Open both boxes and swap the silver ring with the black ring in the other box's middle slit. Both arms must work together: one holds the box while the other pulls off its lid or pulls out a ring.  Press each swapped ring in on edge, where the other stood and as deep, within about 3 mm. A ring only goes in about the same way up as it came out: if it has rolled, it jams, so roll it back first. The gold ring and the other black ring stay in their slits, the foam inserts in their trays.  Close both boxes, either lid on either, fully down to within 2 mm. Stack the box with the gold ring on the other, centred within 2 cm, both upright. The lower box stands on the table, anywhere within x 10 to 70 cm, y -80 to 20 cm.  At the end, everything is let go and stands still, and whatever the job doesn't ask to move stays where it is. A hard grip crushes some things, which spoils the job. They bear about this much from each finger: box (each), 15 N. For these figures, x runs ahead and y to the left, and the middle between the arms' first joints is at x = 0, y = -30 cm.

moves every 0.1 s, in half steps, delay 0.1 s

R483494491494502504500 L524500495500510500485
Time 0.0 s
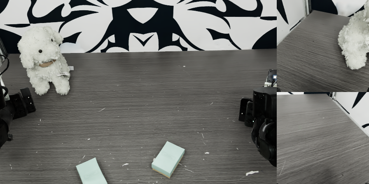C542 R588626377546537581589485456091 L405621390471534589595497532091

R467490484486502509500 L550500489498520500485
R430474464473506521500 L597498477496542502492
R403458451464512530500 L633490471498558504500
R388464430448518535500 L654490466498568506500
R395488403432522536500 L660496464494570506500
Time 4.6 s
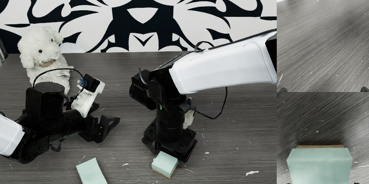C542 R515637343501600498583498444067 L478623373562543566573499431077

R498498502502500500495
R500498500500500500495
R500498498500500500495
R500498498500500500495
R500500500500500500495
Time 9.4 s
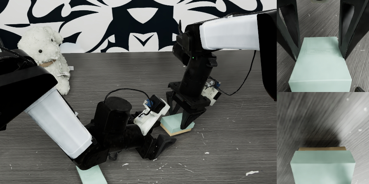C542 R524632370472594482550499413050 L517636365579542545549501413063

L502506502496496502495
L502504502496496500495
L502504502496496500495
L502504502496496500495
L500502502496498500495
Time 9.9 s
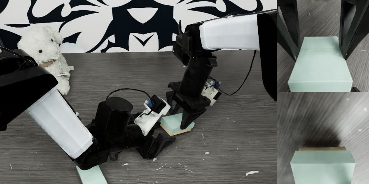C542 R524632370472594482550499413050 L517636365579542545550500413055

L500502502498498500495
L498502500498500500495
L500500500500500500495
L500500500500500500495
hold
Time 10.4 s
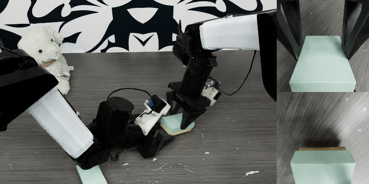C542 R524632369472594482550498413050 L517637365578543546551499414047

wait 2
R504490502
R508480504
R510464505
R514452505
R529444513504500496500
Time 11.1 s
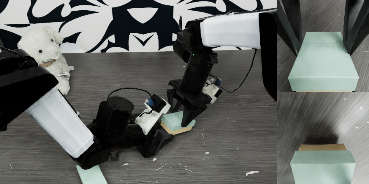C542 R524630370473595482550498413050 L517636366578543546552499414046

R543440520506500492500
R564462529511498479500
R580486532514498469500
R579506526514496467500
R584518532516496463500
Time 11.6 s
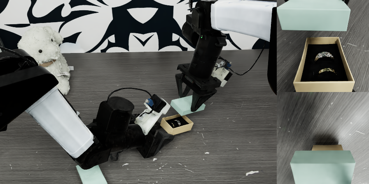C542 R532622376479597488549500413050 L517637366577543546552499414046

R586524538520496461500
R574526536520496465500
R555542527515498473500
R537550518509498483500
R525552513505498490500
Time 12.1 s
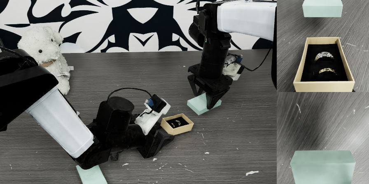C542 R544627381497600497549499413050 L517637365578543546551499414046

R519552511504498494500
R517542509504498494500
R512534507504498496500
R512530505504498496500
R510530503
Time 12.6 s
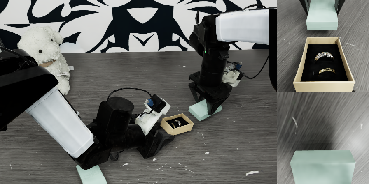C542 R545633383498600498549499413050 L517637365578543546551499414046

R512532499
R512532499
R512530499
R512524499
R512518499
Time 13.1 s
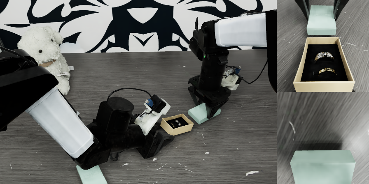C542 R545637383498600498549500413050 L517637365578543546551499414046

R512514499
R512514499
R512514497
R512512497
R510510497
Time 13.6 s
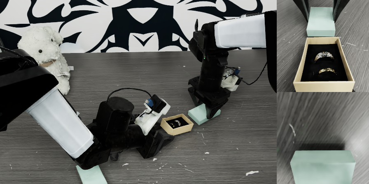C542 R545638383498600499549500413050 L517637365578543546551499414046

R508506498
R504504500
hold
hold
hold
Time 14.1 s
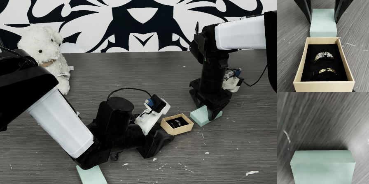C542 R547639383500600499550499413050 L517637365578543546551499414046

hold
R500498500500500500519
R498498500500500500519
R500478500500500500511
R500456500
R500442500
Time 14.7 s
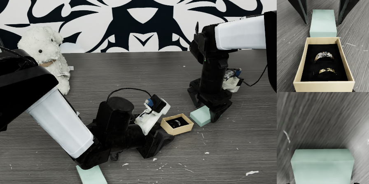C542 R547639382500600498550498413068 L517637365578543546551499414046

R498432504
R498434500
R500436498
R498440496502496502500
R496440496504494502500
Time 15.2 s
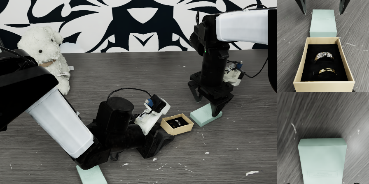C542 R547633383501600497550497413068 L517637365578543546551499414046

R485444491507464510500
R475446483509436518500
R463448478511408525500
R454454472512392531500
R448460473512384535500
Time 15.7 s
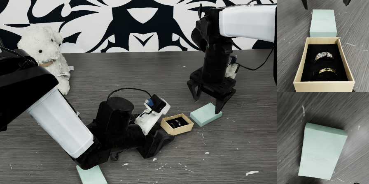C542 R545629380497600496573500431068 L517637365578543546551499414046

R446464473514380537500
R445462473514378537500
R442460471514376539500
R444458471514378539500
R442458467512382537500
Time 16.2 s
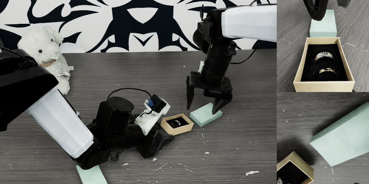C542 R540628375483598490598516494068 L517637365578543546551499414046

R442462471512402533500
R445468473510420530500
R449480475505448522500
R453486478501470516500
R463488484501484514500
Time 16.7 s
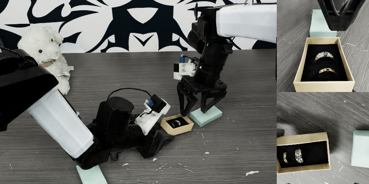C542 R534625371477596484586527543068 L517637365578543546551499414046

R471488487499492512500
R478488491499496512500
R480488491499498510500
R480488491499498510500
R480488493499498510500
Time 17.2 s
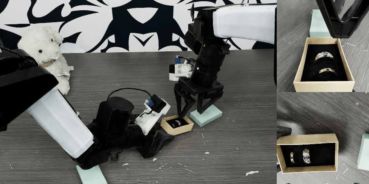C542 R532625370476596483584529546068 L517637365578543546551499414046

R482488493498498508500
R486490495500498506500
R492492496
R498492498
R500492500
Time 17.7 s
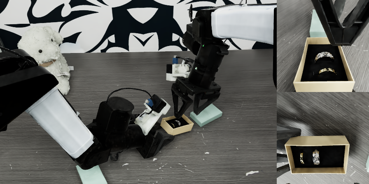C542 R530625369473595482582532547068 L517637365578543546551499414046

R502494500
R502494500
R502494500
R502494502
R500496502
hold
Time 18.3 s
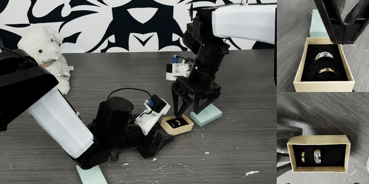C542 R530624369473595483582532547068 L517637365578543546551499414046

hold
hold
R492506502502496500460
R484512503506492500460
R478518503506492500465
R478524503504496500486
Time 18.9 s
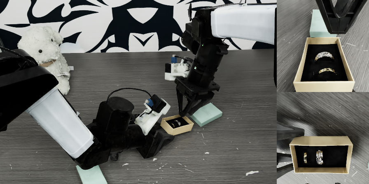C542 R528624369473595483581532548026 L517637365578543546551499414046

R484526505504498498492
R488530509
R492532508
R494536508
R498538506
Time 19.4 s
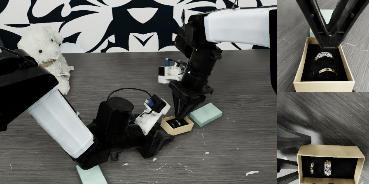C542 R525627369472595485579532552015 L517637365578543546551499414046

R500540504498504496500
R502536504496504496500
R502532504496504496500
R502528504496504496500
R502528504496504496500
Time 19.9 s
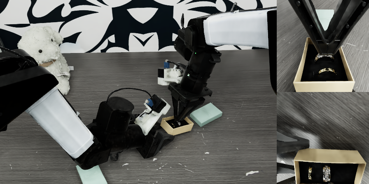C542 R525628369472595486579531552015 L517637365578543546551499414046

R502528502496504496500
R502528502494504496500
R504526500494502496500
R504520500
R502508502
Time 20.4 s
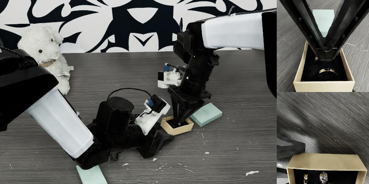C542 R525631369473595484580532551015 L517637365578543546551499414046

hold
hold
hold
R500498502502500500491
R500498502502500500491
hold
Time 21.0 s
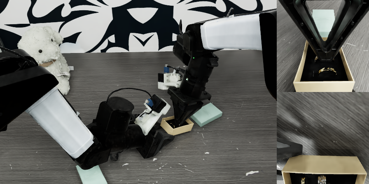C542 R525632369473595483580532551008 L517637365578543546551499414046

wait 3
R504490504
R506482504
R510464507
R515446509
R517432511
R520426509
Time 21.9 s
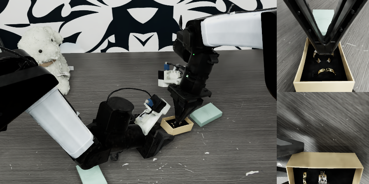C542 R525629370474595484581531551007 L517637365578543546551499414046

R522436499498500500500
R522444491498500498500
R529466474501504490500 L500504500
R538482466509508482500 L500510500
R550496453515516471500 L500514500
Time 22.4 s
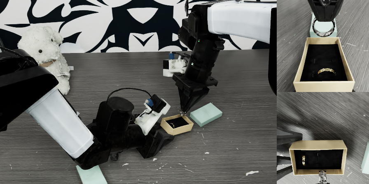C542 R529623371477596485583527549007 L517637365578543546551499414046

R556504453520522465500 L500518500
R548514463524522465500 L500510500
R541520476524520467500 L500504500
R528536495521516477500 L500504500
R516548505515512487500 L498504500
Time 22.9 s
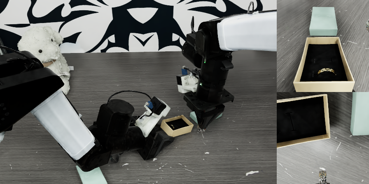C542 R539627360497600493591506542007 L517638365578543546551499414046

R507540512512506495500 L498504500
R499530514510504501500 L498504500
R495514514508502502500 L500504500
R496508508 L500504500
R498508502 L498504498
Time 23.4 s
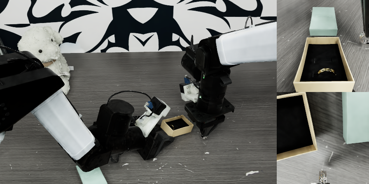C542 R541634360501600499592500538007 L517638366578543546551499414046

R500514498 L498504498
R500520496 L498504498
R500522496 L498504498
R498516496
R500512496
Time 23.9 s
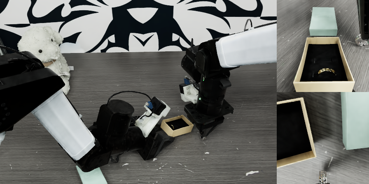C542 R541636361500600500592499538007 L517638366578543546551499414046

R500508496
R500508494
R500508494
R500508494
R500508494
R500506494
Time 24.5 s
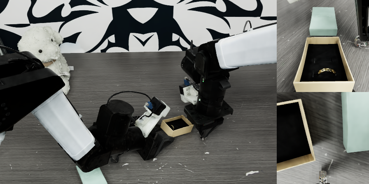C542 R541637361500600500593499538007 L517638365578542546551499414046

R500502496
hold
hold
hold
R498500500500500500540 L500502500500500502530
R500500500500500500540 L500502500500500502530
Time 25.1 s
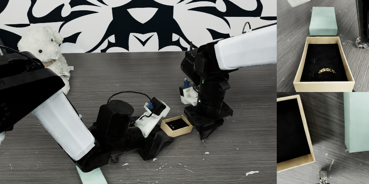C542 R541637361501600499593499538015 L517639365578543546551499414052

R500500500500500500540 L502498502500500500517
R500500500500500500540 L502494504
R500500500500500500534 L504492504
R500500500500500500515 L504492504
L504492504
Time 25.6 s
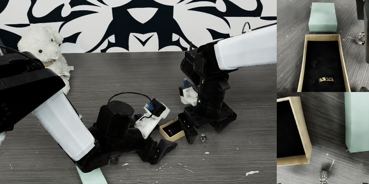C542 R541637361501600499593499538087 L517640365577544546551499414075

L504492504
L504492504
L504492504
R500480500 L496482500
R500458500 L490470497
R500444502 L475444487
R498432506 L463418476
R498434504 L433414481502488498500
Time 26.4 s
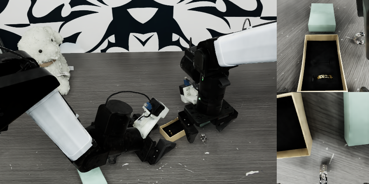C542 R541635360502600497593499538088 L515637363577544545551499414075

R500438500 L404428493502472500500
R498440500 L366466507498452504500
R494442500 L345488518496436504500
R459448486504498504500 L333494529496426502500
R424454472506498504500 L327488533498422500500
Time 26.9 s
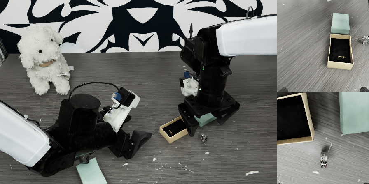C542 R540628360502600496593499538088 L496625362568543560566500425075

R388458456506496504500 L326484535500420498500
R369460449506500504500 L324484533500420498500
R365462447506504504500 L323490527498420500500
R365472447504506504500 L321494523496420500500
R369484445500508500500 L321496517496420502500
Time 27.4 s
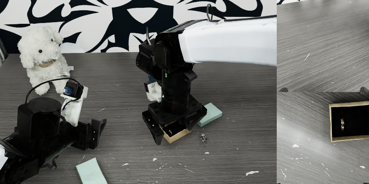C542 R516623350501600500589500545088 L464621368534541585593500463075

R371488445498508500500 L318500514494420502500
R371486447498510500500 L320504509494420502500
R371482445500508500500 L322506507494422502500
R381482448500508500500 L336506503494428502500
R393484450498508498500 L350498502496434500500
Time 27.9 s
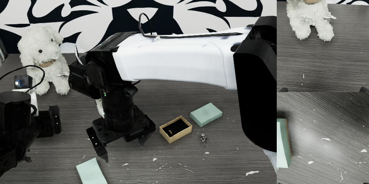C542 R486622338500600500588500547088 L431619373490542590599500511075

R422494460498508496500 L378492502500444500500
R442502469498508496500 L400488505502452500500
R477510481498508494500 L436500501502468500500
R494514492498506496500 L462510498502480500500
R504506500 L480504497504488500500
